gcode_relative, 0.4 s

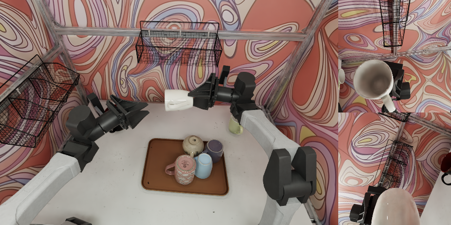R 418 -58 341, 17 99 3, 35 -4 -94, 63. L 327 98 369, 72 -69 9, -14 -1 99, 41. Camera -85 -11 790, 69 5 -72, 6 -100 -1

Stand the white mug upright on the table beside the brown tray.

T1 G91 G1 X-0.3 Y-1.1 Z1.7 A-0.1 B-0.5 C0.2 S22.5
T2 G91 G1 X-0.3 Y0.2 Z-0.2 A0.0 B-0.2 C0.0 S41.1
